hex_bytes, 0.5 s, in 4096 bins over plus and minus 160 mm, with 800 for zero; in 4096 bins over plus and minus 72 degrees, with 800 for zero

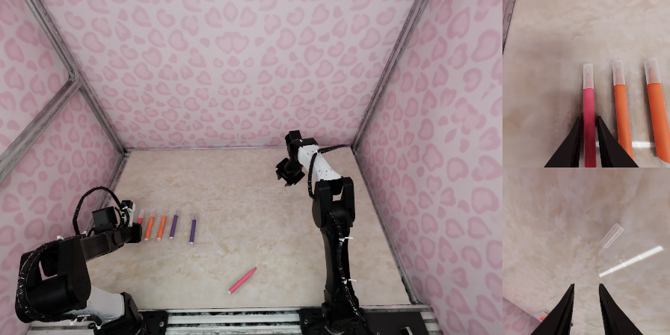R 129 810 608, -22 97 14, 70 25 -67, 35. L -447 866 421, -2 81 59, 100 0 4, 24. Camera 881, 0 77 64, 100 1 0

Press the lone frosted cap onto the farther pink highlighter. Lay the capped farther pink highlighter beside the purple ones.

A5882A96678A8A9A619DF8CA90B5D67DF7EC841BC0
